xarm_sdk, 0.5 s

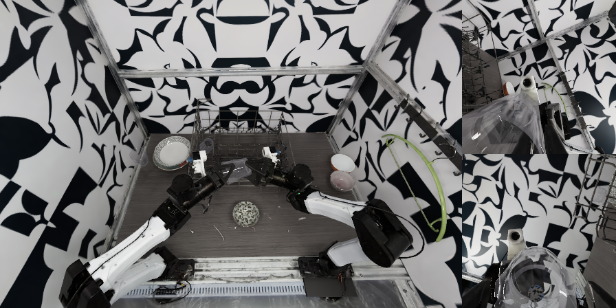R 279 -2 296, 27 95 16, 25 9 -96, 86. L 255 58 335, 63 -77 4, -31 -20 93, 9. Camera -129 63 888, 63 -1 -78, -2 -100 0
right.set_servo_cartesian([278.8, -2.1, 296.2, -80.8, -12.3, -17.6])
right.set_gripper_position(841)
left.set_servo_cartesian([255.5, 57.8, 335.5, 87.4, -21.5, 40.3])
left.set_gripper_position(92)

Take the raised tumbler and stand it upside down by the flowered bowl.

right.set_servo_cartesian([281.4, 11.8, 296.6, -80.8, -12.1, -17.9])
right.set_gripper_position(850)
left.set_gripper_position(0)
